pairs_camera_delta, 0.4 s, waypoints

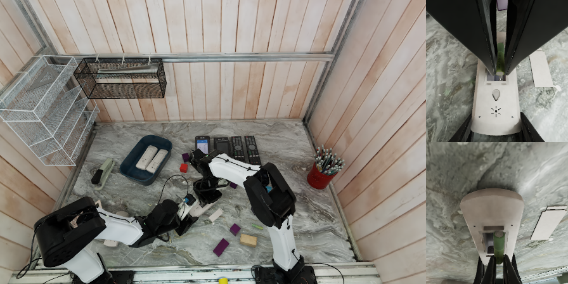R -38 240 907, -20 75 62, 63 59 -51, 9. L -84 285 907, 60 1 80, 65 57 -49, 48. Camera 891, -1 -64 -77

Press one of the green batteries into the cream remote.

R: position x=-6 y=-5 z=-7 rotation rx=+0.6 ry=-3.5 rz=+0.9 grip=-5 | L: grip=-7
